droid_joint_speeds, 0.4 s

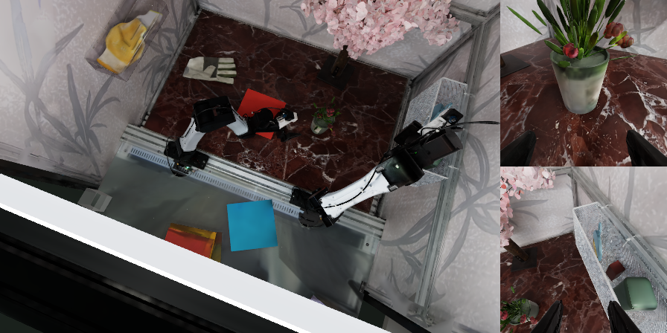R joints -37 73 117 -78 -13 -9, 245 -447 451, 78 -31 -54, -37 -93 0, 42. L joints -51 119 46 59 10 3, 293 -114 73, 46 -86 -23, -88 -47 1, 87. Camera -177 -76 1176, 19 8 -98, 36 -93 0

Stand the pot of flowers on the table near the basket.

done
